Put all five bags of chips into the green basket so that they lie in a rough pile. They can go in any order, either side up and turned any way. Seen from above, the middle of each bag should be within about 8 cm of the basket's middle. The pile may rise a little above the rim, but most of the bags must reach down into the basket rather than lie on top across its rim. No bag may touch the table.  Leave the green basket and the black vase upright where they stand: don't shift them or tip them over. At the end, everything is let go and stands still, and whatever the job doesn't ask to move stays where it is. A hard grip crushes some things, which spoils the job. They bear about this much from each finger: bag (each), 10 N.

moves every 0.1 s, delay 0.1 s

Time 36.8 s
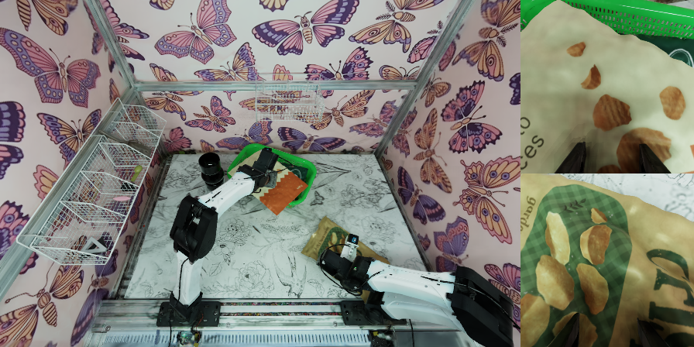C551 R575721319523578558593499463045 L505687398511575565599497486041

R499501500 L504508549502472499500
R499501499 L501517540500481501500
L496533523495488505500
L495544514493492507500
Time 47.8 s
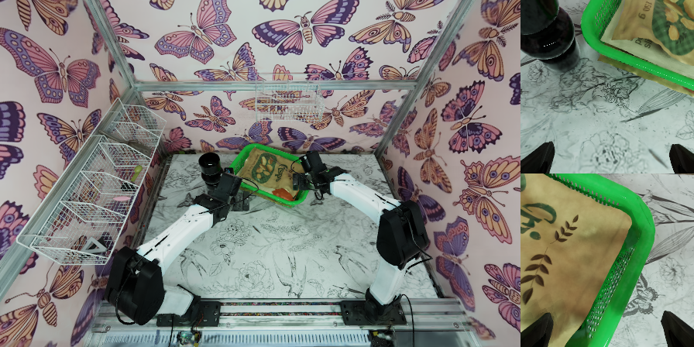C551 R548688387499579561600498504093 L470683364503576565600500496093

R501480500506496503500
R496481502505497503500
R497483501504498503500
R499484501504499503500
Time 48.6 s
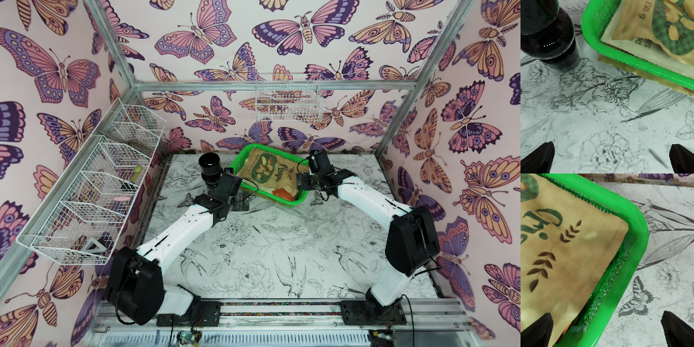C551 R548684387495576564600500508093 L470683364503576565600500496093

hold
hold
hold
hold
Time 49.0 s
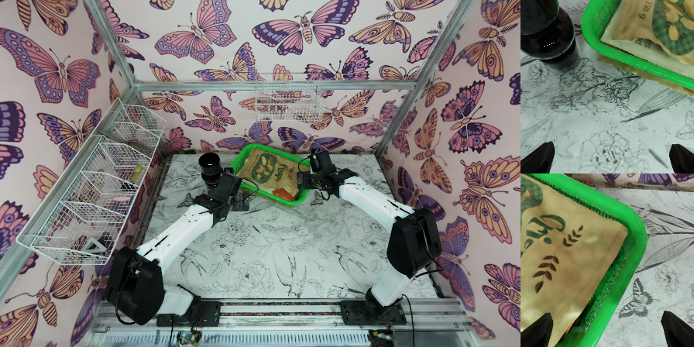C551 R548683387495576565600501508093 L470683364503576565600500496093

hold
hold
hold
hold
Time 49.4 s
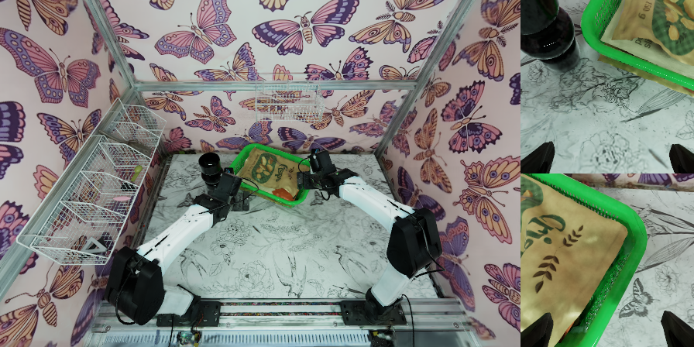C551 R548683387495576565600501508093 L470683364503576565600500496093

hold
hold
hold
hold
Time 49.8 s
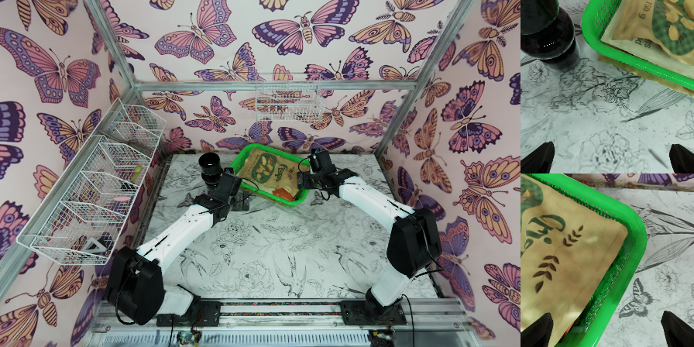C551 R548683387495576565600501508093 L470683364503576565600500496093

hold
hold
hold
hold
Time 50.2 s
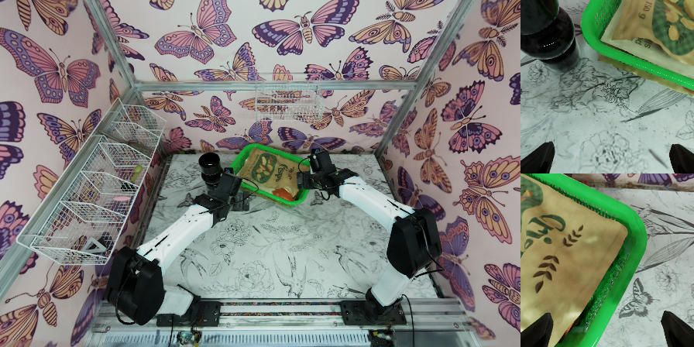C551 R548683387495576565600501508093 L470683364503576565600500496093

done
